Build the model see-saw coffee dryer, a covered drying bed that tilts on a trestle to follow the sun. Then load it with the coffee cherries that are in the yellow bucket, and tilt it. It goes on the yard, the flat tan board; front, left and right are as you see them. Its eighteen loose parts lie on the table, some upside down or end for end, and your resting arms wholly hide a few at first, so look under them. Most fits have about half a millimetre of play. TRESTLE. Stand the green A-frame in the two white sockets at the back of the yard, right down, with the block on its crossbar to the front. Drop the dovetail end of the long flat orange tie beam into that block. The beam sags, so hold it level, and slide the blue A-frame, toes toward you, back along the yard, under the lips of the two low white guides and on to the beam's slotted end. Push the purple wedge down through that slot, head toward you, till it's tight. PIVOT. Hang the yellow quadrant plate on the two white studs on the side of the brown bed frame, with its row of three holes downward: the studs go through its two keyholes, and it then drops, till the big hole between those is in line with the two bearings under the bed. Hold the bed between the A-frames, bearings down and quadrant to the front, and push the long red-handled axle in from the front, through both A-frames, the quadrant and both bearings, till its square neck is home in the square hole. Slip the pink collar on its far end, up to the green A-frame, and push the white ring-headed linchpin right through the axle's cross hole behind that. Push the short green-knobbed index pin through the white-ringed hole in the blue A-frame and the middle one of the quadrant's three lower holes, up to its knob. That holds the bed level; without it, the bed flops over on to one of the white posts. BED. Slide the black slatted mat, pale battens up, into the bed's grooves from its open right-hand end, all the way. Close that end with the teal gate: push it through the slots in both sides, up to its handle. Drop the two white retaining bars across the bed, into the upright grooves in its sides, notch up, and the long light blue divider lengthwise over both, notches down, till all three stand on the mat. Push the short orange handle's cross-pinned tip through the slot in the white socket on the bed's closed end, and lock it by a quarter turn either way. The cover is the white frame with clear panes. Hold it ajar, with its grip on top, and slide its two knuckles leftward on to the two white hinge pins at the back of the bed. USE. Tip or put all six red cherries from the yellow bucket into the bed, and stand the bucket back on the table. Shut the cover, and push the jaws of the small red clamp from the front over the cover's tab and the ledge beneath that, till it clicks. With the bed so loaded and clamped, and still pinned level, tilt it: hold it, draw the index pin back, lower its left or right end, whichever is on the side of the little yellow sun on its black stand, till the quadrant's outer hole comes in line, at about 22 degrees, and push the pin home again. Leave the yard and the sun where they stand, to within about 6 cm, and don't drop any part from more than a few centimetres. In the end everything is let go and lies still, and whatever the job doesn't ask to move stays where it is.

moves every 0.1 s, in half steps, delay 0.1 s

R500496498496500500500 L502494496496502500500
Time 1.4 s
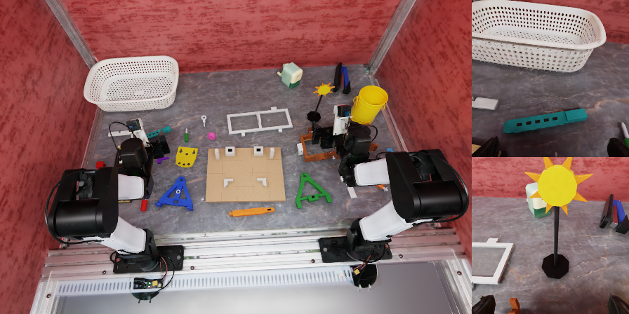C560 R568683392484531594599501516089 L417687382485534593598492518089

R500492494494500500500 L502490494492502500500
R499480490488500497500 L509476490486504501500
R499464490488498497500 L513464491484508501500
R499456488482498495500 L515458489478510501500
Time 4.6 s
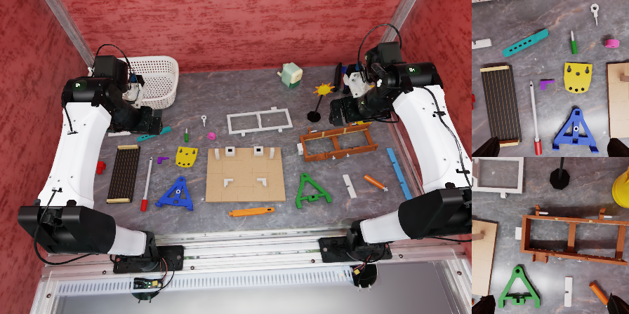C560 R570650369493593535598500518089 L429651361503593536600499494089

hold
R490520497494494498460
R482542495486490495460
R467580484473480488463
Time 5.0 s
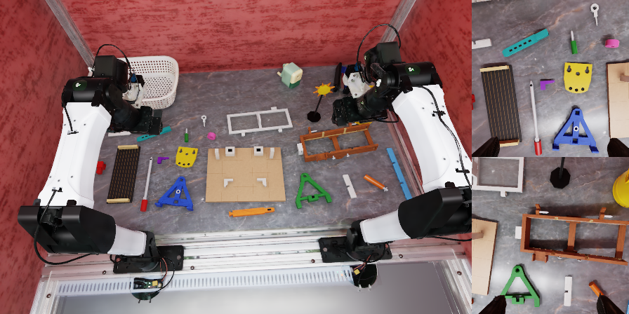C560 R569650369493594534598500520060 L429651361503593536600499494089

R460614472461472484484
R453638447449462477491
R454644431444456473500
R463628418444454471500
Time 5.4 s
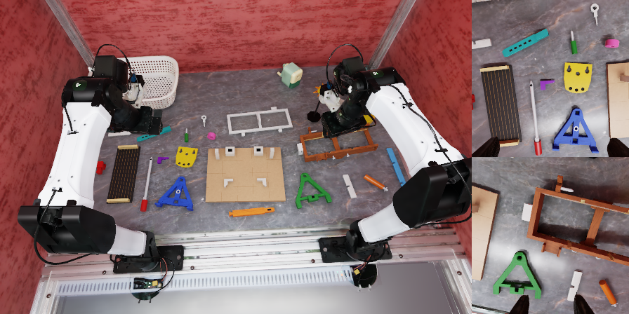C560 R561667365497599513593498536034 L429651361503593536600499494089

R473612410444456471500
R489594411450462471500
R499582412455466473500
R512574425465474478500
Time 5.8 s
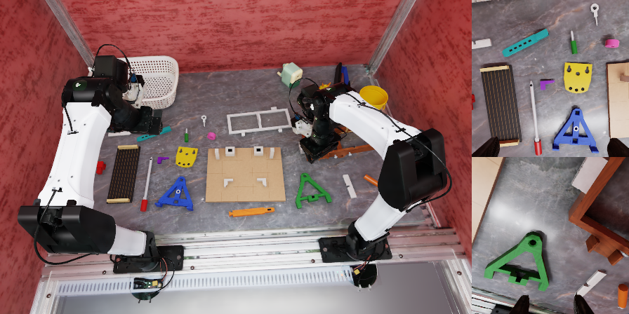C560 R554684354511599488581498558034 L429651361503593536600499494089

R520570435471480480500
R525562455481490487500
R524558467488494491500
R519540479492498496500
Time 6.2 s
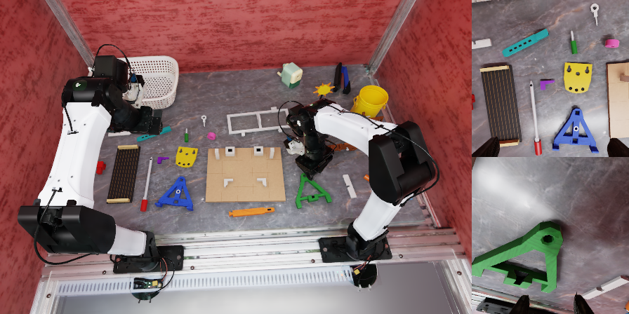C560 R555694346520595478575500566034 L429651361503593536600499494089

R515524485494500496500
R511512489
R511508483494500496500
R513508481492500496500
